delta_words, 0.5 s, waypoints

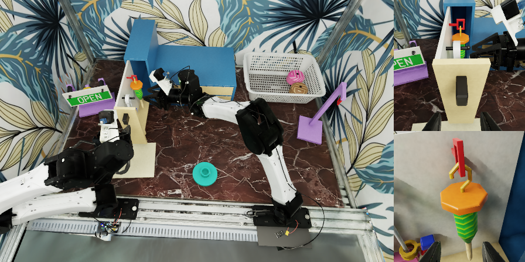R -170 678 573, -96 19 21, 23 8 97, 39. L -220 604 371, 2 34 94, 100 -1 -2, 37. Camera 848, 2 86 52, 100 -2 0

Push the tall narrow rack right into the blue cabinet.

R right 3 up 12 tipaway 2 tipleft 1 open 1 L open 1
